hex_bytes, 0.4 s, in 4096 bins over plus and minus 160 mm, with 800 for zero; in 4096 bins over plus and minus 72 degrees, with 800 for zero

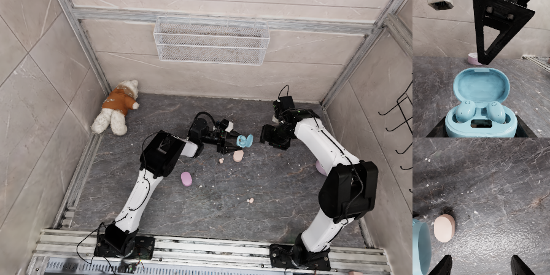R 272 736 466, -10 96 25, 96 17 -23, 59. L 163 778 492, 98 -3 -20, -20 -8 -98, 59. Camera 869, 2 83 55, 100 -3 0

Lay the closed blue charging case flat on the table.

8078038087FC8087FC5CD8008008008008008007A2
